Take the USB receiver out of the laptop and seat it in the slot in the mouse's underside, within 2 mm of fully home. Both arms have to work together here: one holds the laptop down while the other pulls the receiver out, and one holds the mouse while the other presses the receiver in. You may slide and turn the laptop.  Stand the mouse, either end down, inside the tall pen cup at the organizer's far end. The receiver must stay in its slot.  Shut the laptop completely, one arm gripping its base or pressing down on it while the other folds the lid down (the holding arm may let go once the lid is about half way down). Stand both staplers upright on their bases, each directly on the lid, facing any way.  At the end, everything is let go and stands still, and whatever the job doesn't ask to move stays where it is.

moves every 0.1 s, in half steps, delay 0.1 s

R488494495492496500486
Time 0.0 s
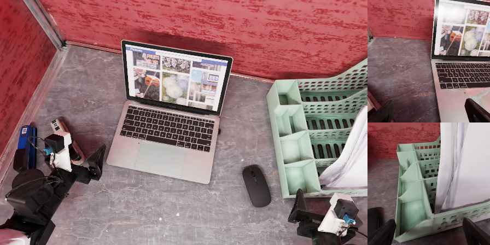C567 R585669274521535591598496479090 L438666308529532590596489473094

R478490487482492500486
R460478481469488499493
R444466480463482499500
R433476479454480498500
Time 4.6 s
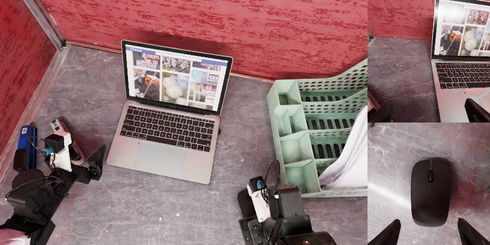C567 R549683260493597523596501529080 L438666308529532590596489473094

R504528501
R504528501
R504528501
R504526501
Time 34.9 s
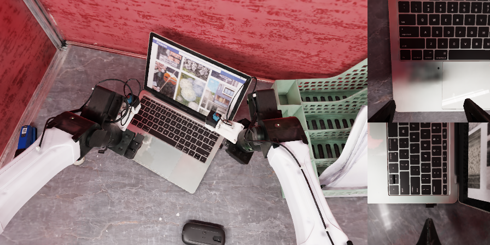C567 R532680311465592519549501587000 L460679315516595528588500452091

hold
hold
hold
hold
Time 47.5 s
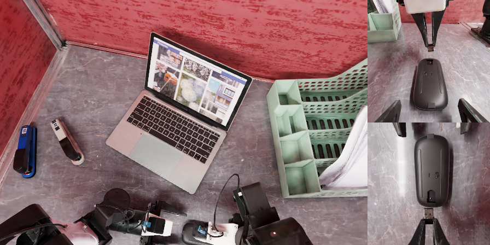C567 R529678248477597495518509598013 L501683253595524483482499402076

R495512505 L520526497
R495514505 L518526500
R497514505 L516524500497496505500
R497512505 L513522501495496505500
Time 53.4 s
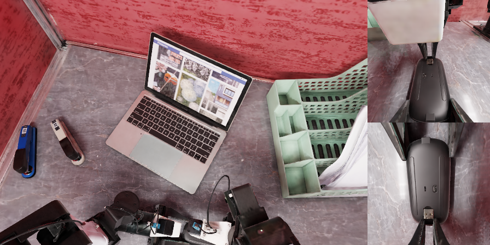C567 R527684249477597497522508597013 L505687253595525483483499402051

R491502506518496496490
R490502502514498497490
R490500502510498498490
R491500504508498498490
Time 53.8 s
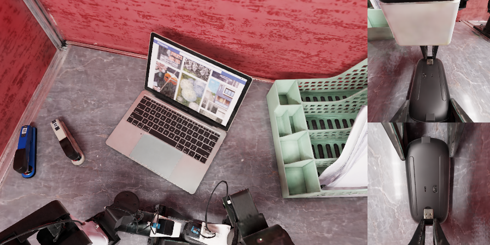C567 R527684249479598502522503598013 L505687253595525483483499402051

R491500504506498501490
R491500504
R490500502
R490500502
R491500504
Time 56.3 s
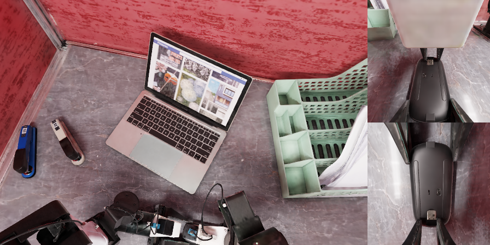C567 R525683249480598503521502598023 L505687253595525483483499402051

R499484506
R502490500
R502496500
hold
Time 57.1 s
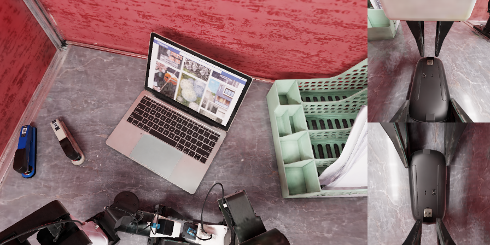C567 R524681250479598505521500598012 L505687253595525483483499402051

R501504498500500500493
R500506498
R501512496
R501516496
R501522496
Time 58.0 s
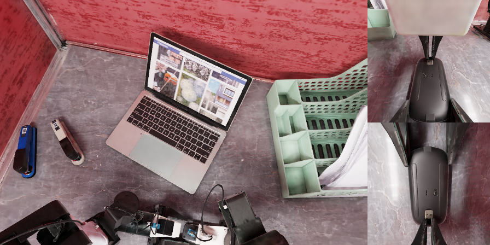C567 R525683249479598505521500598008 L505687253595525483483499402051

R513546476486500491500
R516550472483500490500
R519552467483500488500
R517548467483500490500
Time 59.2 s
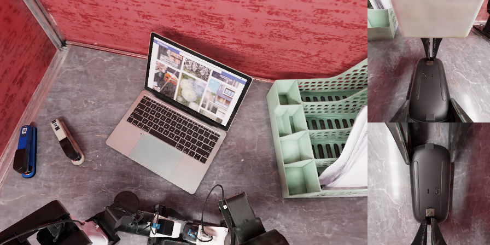C567 R525678249479598506520499598008 L505687253595525483482499402051

R503468497
R504494489
R504502489494500499500
R501502496
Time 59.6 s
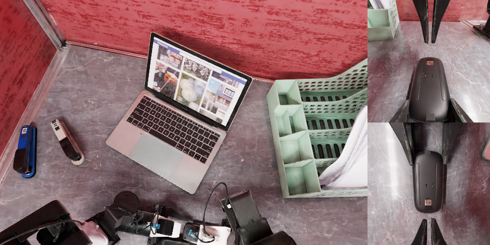C567 R525675249480598505520499598008 L505687253595525483482499402051

hold
R497500503
R497500503
R497500503
R497500503
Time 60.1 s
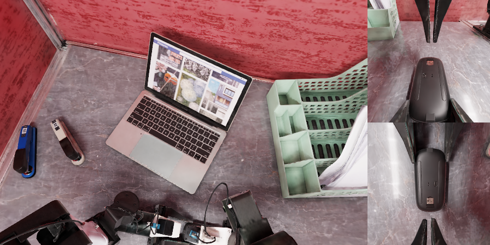C567 R526675248480598504520500598008 L505687253595525483482499402051

R497500503
R497500503
hold
R499502502500500500540 L500500500500500500516
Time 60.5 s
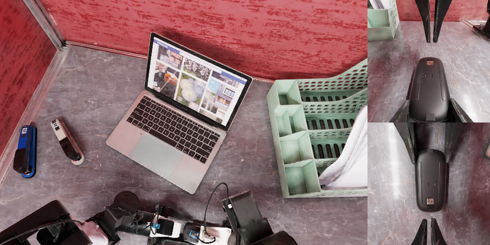C567 R525675248479598504520500598017 L505687253595525482482499402053

R500502500500500498540 L500498500500500500516
R500502500500500498540 L491486504500498500511
R500502500500500498533 L480472509
R502504500500500498524 L462450513500494500500
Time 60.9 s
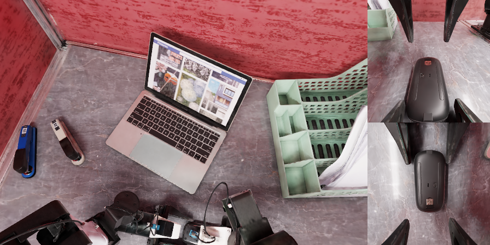C567 R525675249479598504520500598072 L504687252595526481481498402066

R502504500500500498508 L449430518500490500500
L448420533503476497500
L457412543511466495500
L460420557514456497500
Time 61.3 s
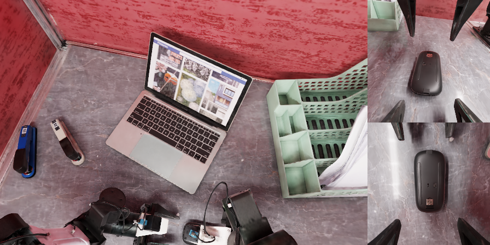C567 R525675249479598504520500598079 L494682253594531488491490401066

L458426576512448499500
L456430593512446499500
L454434599512444499500
L469444577514458499500
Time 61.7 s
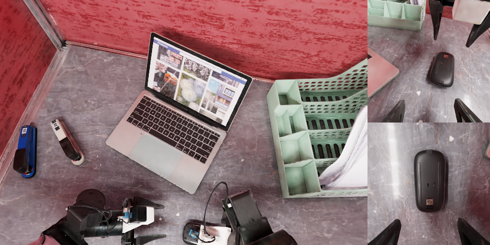C567 R525675249479598504520500598079 L487676263592537511516490402066

L469448577514460499500
L464448584514458499500
L468442582516460496500
R490502500496502493500 L468434592519458495500
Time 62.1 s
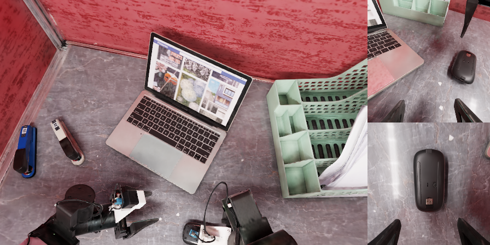C567 R526675249480598504520500598079 L480677270586544526535487407066

R478502503497502486500 L470428601521458495500
R475500506496500484500 L476426598523462495500
R464498506495502477500 L471426605525458494500
R459498508493504469500 L470428608524456496500
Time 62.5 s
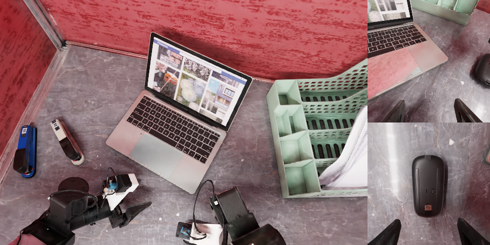C567 R520676251488599503518500598079 L474677280577550541553488416066

R464498506493504471500 L474428599525460494500
R463500500492504465500 L471432605525456494500
R469500497490506459500 L466440609524452496500
R477498497492506465500 L473442595522460497500
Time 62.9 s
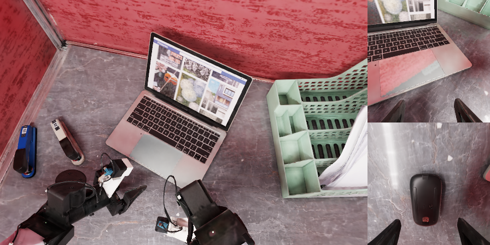C567 R513676254502600500518499598079 L469677289567552553566491426066

R476504493491506461500 L470446600522456497500
R481504490488508458500 L470448600522454497500
R488502495492506465500 L476448588524460496500
R495520487492504473500 L477450586524458496500
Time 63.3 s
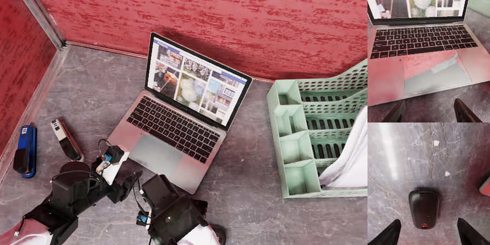C567 R504678256518598497518499598079 L464680298552558563580494440066

R511530479493504477500 L478448581526458496500
R507532488494504483500 L484450580525460494500
R503534493497504488500 L488448573525464494500
R501528494499502494500 L499442564527470492500
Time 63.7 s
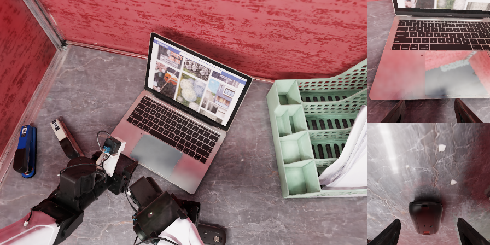C567 R505683254525597494520501598079 L460684302539561569588497453066

R499522496 L504436559529474491500
R501524496 L505434554529476491500
R503526493 L504436552528478489500
R504528493 L507436554528480489500
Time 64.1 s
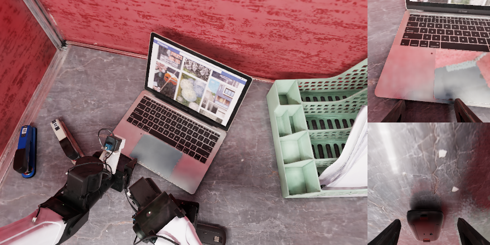C567 R505685255524597495520500598079 L459686304530563572592500462066

R504530493 L507438554528480489500
R504528493 L510434551530482489500
R504520493 L511432549530486487500
R504514493 L511432549530488487500
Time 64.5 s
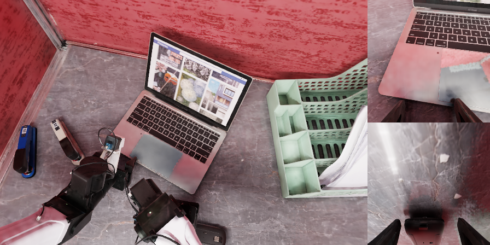C567 R505688255524597495520500598080 L458687305526563573594501466066

R504510491 L513432548530490487500
R506510490 L513432548530492489500
R506510490497500495500 L513432548530492489500
R506508490 L513432548530492489500
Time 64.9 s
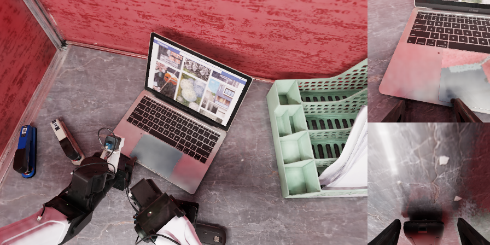C567 R505688254524597495520500598080 L458687305526563573594501466066

R503506493 L513432548530492489500
R503502493 L513432548530492489500
R503500495 L513432548530492489500
R503498497 L513432548530492489500
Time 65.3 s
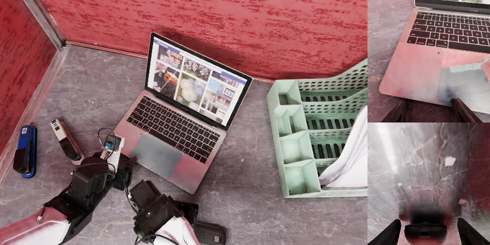C567 R505689254526596494520501598080 L458687305526563573594501466066

L513432548530492489500
L513432548530492487500
L513432548530492487500
R500500500 L500500500500500500500
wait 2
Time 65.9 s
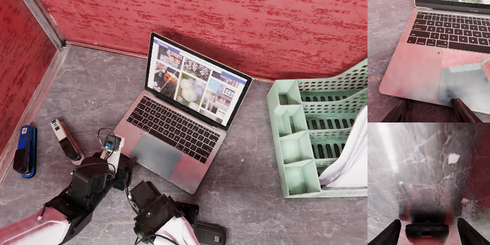C567 R505689253526596494520501598080 L458687305526563573594501467066

hold
R500500500500500500492 L499498502
R500500500500500500492 L499498502
R500502500500500500484
R500502500500500500484
R500500500500500500484
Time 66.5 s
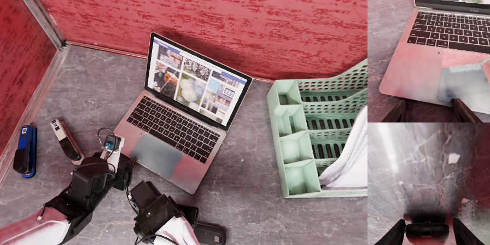C567 R505689253526596494520501598057 L458687305526563573594501467066

R500498500500500500484
R504482499500500500484
R507466496500500500484
R520446508511508502492
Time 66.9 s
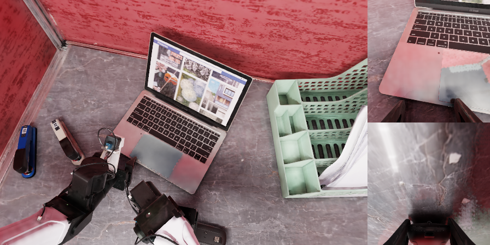C567 R506689253527596492520502598053 L458687305526563573594501467066

R529426520522516505492
R537410536537524508492
R544400549545528510490
R546402563552532510490
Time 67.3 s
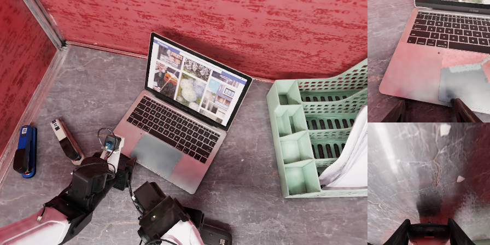C567 R510682254526596499528493596053 L458687305526563573594501467066

R547410569552532510490
R546416571552532510490 L500486500
R546416573554532512490 L500474498
R532432558544522510490 L500474498
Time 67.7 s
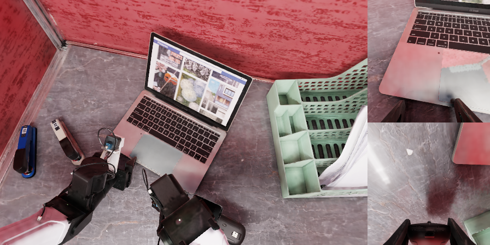C567 R518672262525596514542476587053 L458687305526563573594501467066

R533428560544522512490 L501456506506498499500
R536424566548524511490 L507438519513498495500
R542416574553528514490 L518416549532494486500
R548408583557532515490 L525408572545492481500
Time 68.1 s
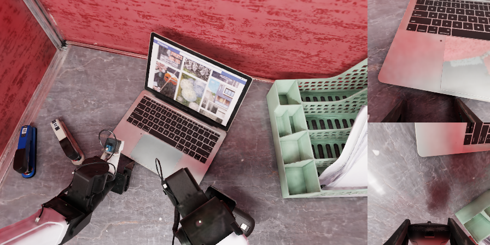C567 R524666269525593525552465578053 L456689302523569569594502467066

R534420568548524513490 L528410574547492481500
R534422568548524513490 L526416566541494482500
R537422571548524513490 L523420556535496484500
R531428563544520512490 L523422552533496484500
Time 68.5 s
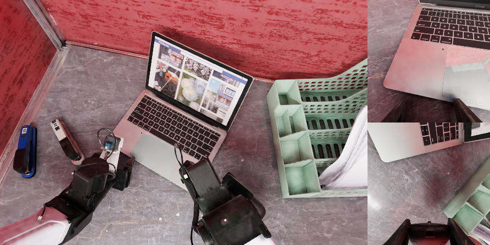C567 R530660277525589538563455563053 L457688305523564574595503469066

R537418569548522513490 L523422552533496484500
R540412575553524514490 L523422552533496484500
R532418566548520513490 L522422550533496484500
R538414573551524515490 L522424550531496484500
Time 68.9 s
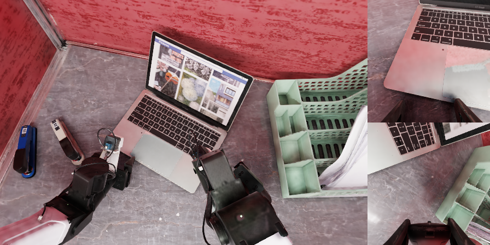C567 R535656284526585546569450552053 L457687305523563574595503469066

R541408577555526516490 L522424550531496484500
R533414568551522515490 L522424550531496484500
R538408575555524516490 L522424550531496484500
R542402583557526517490 L522424550531496484500
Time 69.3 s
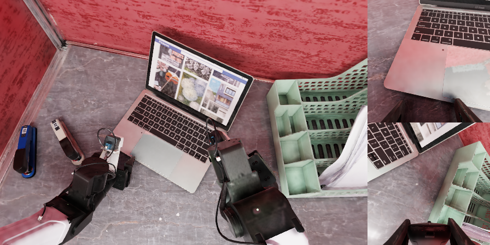C567 R540652291528580553576447539053 L457687305523563574595503469066

R533408572553522514490 L522424550531496484500
R539404579555524516490 L522424550531496484500
R541402587559526517490 L522424550531496484500
R531408579553522516490 L522424550531496484500
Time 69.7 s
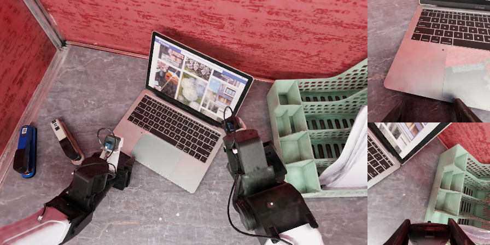C567 R546648298530573561581447523053 L457687305523563574595503469066

R537408588557526515490 L522424550531496484500
R542414593557528517490 L522424550531496484500
R533426581551522515490 L522424550531496484500
R542424585553526516490 L522424550531498484500
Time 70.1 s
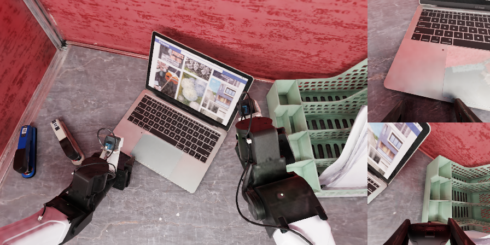C567 R551644307534565568586449506053 L457687305523563574595503469066

R546418590557528517490 L522424550531496484500
R535418578553524514490 L522424550531496484500
R542420583555526516490 L524424550531498484500
R547420586557530517490 L522424550531496484500
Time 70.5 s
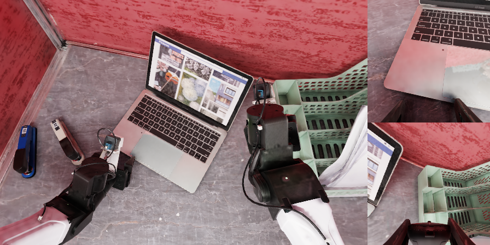C567 R557643315538559571588454491053 L457687305523563574595503469066

R552420599564534520490 L522424550531496484500
R561422601565538522490 L522424550531496484500
R562426598565540524490 L522424550531496484500
R561426594567540523490 L522424550531496484500
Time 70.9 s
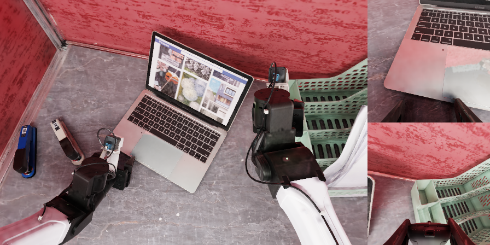C567 R564642330546549574588465468053 L457687305523563574595503469066

R545426568557530517490 L522424548531496484500
R542432558553528516490 L522424548531496484500
R540434554551526515490 L522424550531496484500
R541432560553528514490 L522424550531496484500
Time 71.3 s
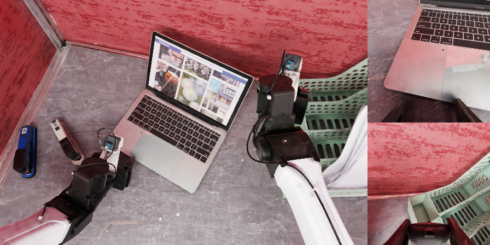C567 R569642339552542574585476453053 L457687305523563574595503469066

R535436543544522512490 L522424550531496484500
R535442535539520509490 L522424548531496484500
R530442530537518510490 L522424550531496484500
R530442532537518508490 L522424550531496484500
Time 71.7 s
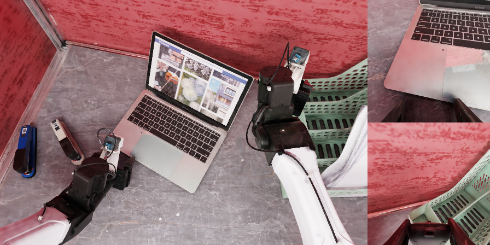C567 R571643343556538574583483446053 L457687305523563574595503469066

R529448526535516508490 L522424550531498484500
R528454522530516507490 L522424550531496484500
R527454520530516505490 L522424550531496484500
R528450522530516505490 L524424550531498484500
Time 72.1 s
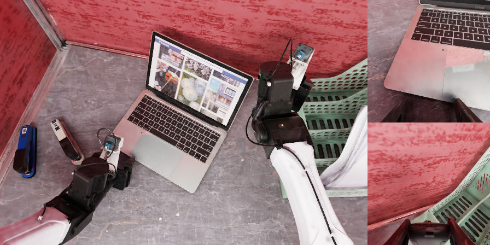C567 R573643346558535573580489441053 L457687305523563574595503469066

R527452518528514506490 L522424550531496484500
R524452513526512504490 L522424550531496484500
R522452507523510503490 L522424548531496484500
R518450506521508501490 L522424550531496484500
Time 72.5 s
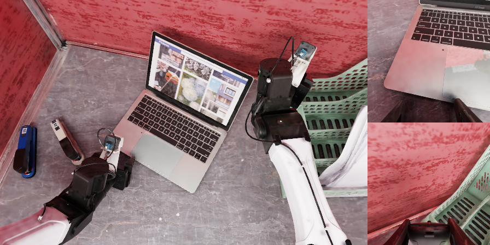C567 R574644348560534572578492438053 L457687305523563574595503469066

R516448507521506501490 L522424550531496484500
R516448508521506501490 L522424550531496484500
R516450507521506501490 L522424550531496484500
R516452507521506501490 L522424550531496484500
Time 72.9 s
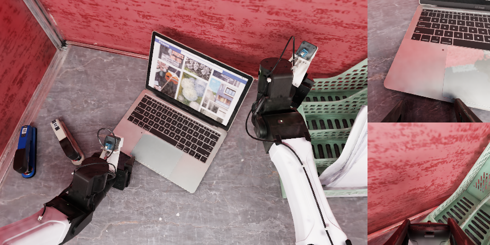C567 R575642348561533572578493437053 L457687305523563574595503469066

R512464505516504500490 L522424550531496484500
R505470505513502501490 L522424550531496484500
R499478504509500502490 L522424550531496484500
R497484503506500501490 L522424548531498484500
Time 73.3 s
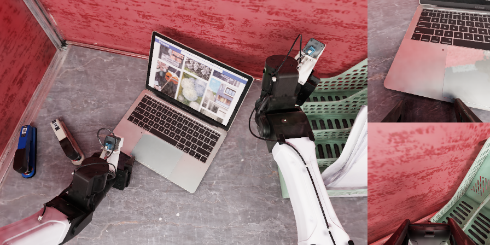C567 R577638349563529572576497435053 L457687305523563574595503469066

R496492501 L522424550531496484500
L522424550531496484500
R496504499 L522424550531496484500
R498506499 L522424550531498484500
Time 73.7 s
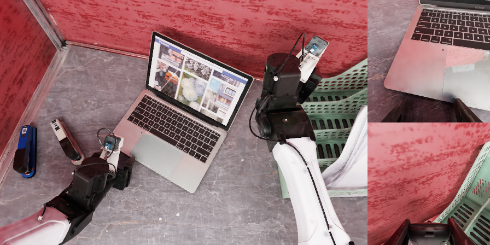C567 R577637349563527573576499435053 L457687305523563574595503469066

R500506498 L522424550531496484500
R500506498 L522424548531496484500
R500506498 L522424550531496484500
R500506498 L522424550531496484500
R500504500 L522424550531496484500
L522424548531496484500
L522424550531496484500
R500500500 L500500500500500500500
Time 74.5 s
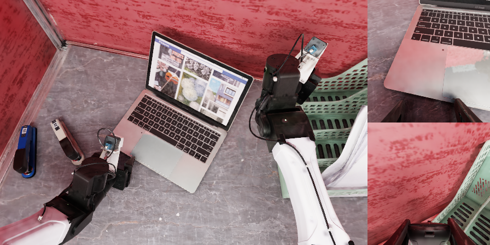C567 R577638349563528573576498435053 L457688305523564574595503469066

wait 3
R500516500 L497492486504500499500
R500530500 L491488471505500497500
R500558500 L492464465511500493500
R500568500 L499430471520500489500
R500564500506498501490 L506408490524500488500
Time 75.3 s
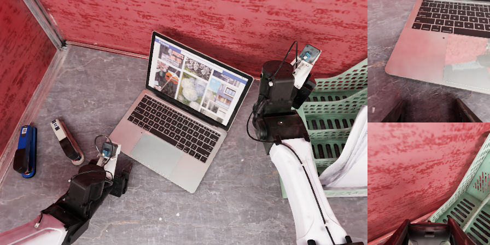C567 R577652348563532571576494435053 L454689297523565572595503468066

R499550502513498501490 L514388515529498485500
R499528504515498501490 L518388531531496482500
R498518509515498503490 L519402539527498483500
R498516509515498501490 L522414542525498486500
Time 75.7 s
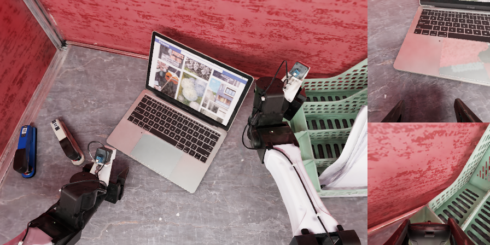C567 R577659348563531571576495435053 L454683296524562575595503468066

R497528507511498502490 L524414548525498486500
R497542505 L524414550525498484500
R497544505 L521418546525498484500
R497540505 L520424541523498486500
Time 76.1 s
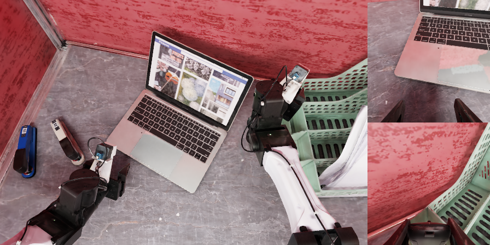C567 R577660348563527573576499435053 L455680299524560576595502468066

R497538503 L520432541522500487500
R496534501 L521436544522500487500
R498530500 L522438548522498487500
R498530500 L522440550522498487500
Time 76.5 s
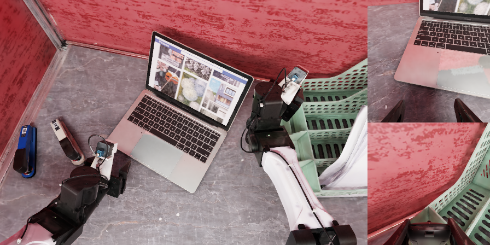C567 R577662348563527573576499435053 L456680300524561576595503468066

R498528500 L521438553522498487500
R498520500 L520434549523500486500
R498508500 L518432543523500486500
L517432539523500486500
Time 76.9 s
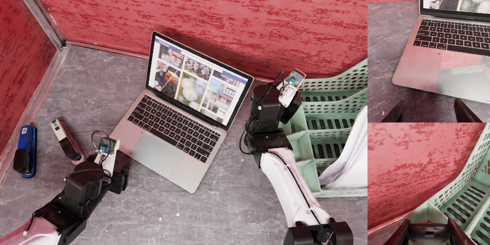C567 R577666348563528573576498435053 L456681302523561576595503468066

R499494502 L517430537523500486500
R499494502 L517430537523500486500
R498496500 L517430537523500486500
R498496500 L516434533523500486500
